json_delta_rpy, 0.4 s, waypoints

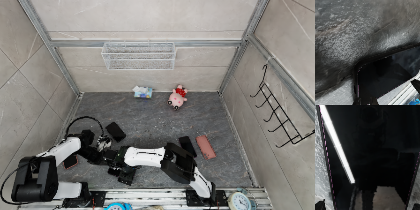R 117 83 25, 0 1 -100, 96 -28 0, 86. L 164 217 42, -14 -54 -83, -24 -80 55, 12. Camera -117 -57 888, 64 -1 -77, -1 -100 0

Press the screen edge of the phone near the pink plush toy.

{"right": {"position": {"x": 1.7, "y": 1.7, "z": -4.2}, "rotation": {"roll": -1.0, "pitch": 0.3, "yaw": -0.4}, "grip": 0.93}, "left": {"position": {"x": 0.1, "y": -0.4, "z": 0.2}, "rotation": {"roll": 0.1, "pitch": 0.0, "yaw": -0.1}}}
